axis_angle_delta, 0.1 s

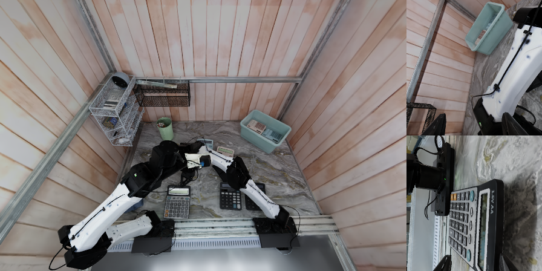R 207 170 72, -66 49 -58, 67 2 -75, 45. L 216 72 380, 64 -66 -38, -62 -17 -76, 54. Camera -120 66 893, 63 -2 -78, -3 -100 0

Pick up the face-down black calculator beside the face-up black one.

right position: 0.7 -1.3 1.1; rotation: -0.67 -0.68 0.31 1.5; gripper: 4.5
left gripper: 5.5
